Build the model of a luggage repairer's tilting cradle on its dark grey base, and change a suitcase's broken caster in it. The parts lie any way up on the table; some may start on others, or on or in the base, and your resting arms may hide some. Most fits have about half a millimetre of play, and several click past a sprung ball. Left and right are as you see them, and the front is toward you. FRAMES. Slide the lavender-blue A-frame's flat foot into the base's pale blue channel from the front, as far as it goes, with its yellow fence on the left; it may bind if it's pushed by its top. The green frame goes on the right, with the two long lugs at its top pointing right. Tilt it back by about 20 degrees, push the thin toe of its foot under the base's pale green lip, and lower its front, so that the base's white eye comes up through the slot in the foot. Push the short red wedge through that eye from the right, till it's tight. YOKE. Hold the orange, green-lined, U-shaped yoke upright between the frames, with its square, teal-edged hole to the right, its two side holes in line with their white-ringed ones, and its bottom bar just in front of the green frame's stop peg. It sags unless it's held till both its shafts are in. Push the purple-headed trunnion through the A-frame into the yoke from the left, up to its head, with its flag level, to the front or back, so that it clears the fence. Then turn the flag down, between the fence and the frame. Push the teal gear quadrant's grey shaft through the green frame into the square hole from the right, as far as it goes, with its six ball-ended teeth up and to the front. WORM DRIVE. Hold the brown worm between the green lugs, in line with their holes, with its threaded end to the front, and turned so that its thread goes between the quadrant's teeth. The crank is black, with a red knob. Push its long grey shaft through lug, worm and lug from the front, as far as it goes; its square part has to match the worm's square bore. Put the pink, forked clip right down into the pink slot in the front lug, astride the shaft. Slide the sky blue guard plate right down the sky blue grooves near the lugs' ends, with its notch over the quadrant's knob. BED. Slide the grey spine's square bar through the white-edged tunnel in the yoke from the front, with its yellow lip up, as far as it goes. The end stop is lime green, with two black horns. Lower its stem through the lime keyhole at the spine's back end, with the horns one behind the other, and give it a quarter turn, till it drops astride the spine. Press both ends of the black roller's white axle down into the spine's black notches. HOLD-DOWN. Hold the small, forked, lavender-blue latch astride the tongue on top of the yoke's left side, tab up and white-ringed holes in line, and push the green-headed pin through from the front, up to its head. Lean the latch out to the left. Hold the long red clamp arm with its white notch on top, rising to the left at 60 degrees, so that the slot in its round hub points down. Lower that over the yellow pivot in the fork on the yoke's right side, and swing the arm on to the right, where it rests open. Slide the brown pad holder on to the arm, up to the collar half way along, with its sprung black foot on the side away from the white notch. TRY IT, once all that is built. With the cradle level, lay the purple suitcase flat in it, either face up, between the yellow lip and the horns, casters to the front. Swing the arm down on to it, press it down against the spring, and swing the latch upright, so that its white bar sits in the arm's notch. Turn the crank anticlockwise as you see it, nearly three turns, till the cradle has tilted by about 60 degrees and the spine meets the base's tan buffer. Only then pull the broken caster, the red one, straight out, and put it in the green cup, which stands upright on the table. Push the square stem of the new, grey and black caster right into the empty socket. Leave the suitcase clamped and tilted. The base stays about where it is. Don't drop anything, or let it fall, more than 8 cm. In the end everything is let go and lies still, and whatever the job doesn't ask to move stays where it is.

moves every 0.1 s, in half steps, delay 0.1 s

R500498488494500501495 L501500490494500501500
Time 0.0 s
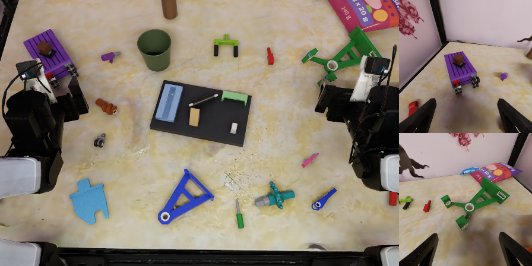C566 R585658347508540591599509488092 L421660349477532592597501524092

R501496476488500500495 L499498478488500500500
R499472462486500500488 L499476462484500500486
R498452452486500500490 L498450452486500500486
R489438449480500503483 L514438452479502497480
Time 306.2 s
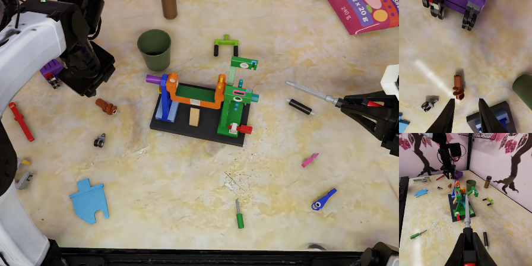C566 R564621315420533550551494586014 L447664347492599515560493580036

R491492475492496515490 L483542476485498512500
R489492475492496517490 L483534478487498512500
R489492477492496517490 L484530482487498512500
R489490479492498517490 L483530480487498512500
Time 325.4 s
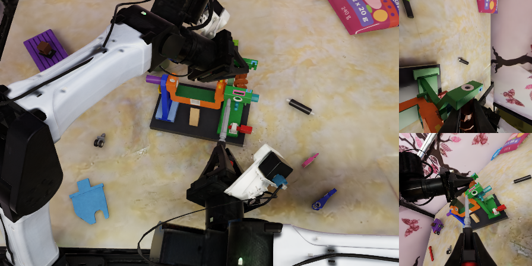C566 R515633298503528596571567478015 L527640340573567512568428486017

R519528508516508500490
R511506507516508500490
R507494507516506498490
R505486507516506498490
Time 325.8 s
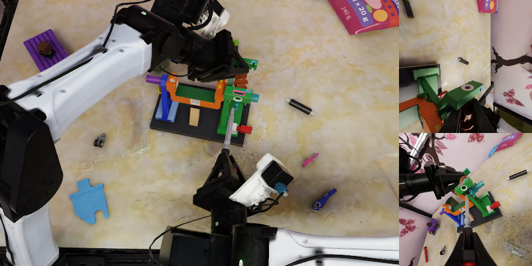C566 R517640298504527596570568478015 L527640340573567512568428486017

R507484507514506496490
R507484507514506496490
R507484507513506494490
R507486507513506494490
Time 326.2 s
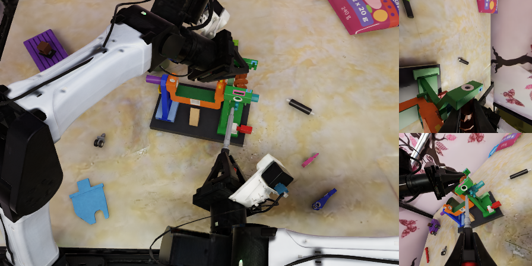C566 R517640298504526597569569479015 L527640340573567512568428486017

R505488505510504497490
R505490505508504497490
R502492504
R500496502
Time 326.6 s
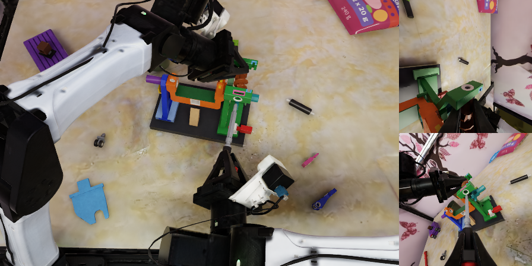C566 R518639298506521598570568481015 L527640340573567512568428486017

hold
hold
hold
R501498504
R503496510500502502490
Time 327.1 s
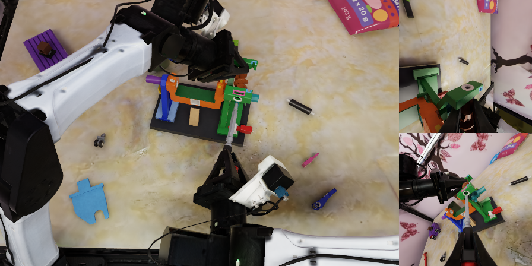C566 R518638298507520598571568481015 L527640340573567512568428486017

R504496512
R505496509
R505498505
R504500501
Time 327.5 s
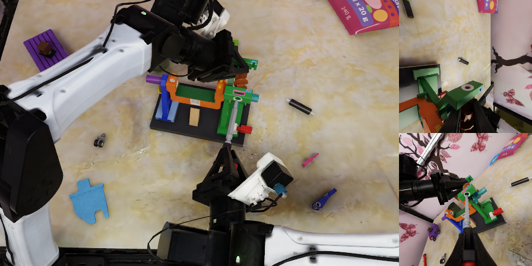C566 R517638299507520598571568481015 L527640340573567512568428486017

R506500501
R506500501
R506500501
R506500501
